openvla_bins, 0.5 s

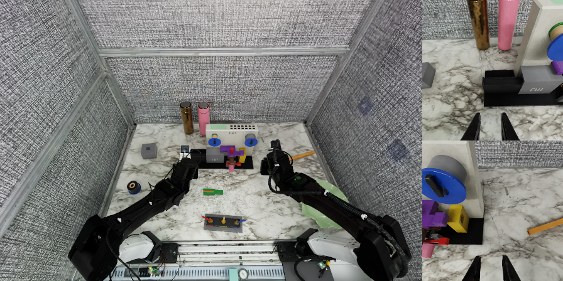R 258 88 840, 0 -29 96, 100 1 0, 22. L -105 95 837, 1 -40 92, 100 3 0, 22. Camera 887, -1 -63 -78

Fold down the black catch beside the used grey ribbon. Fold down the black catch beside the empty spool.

91 123 107 111 126 125 61 175 122 115 106 133 128 62
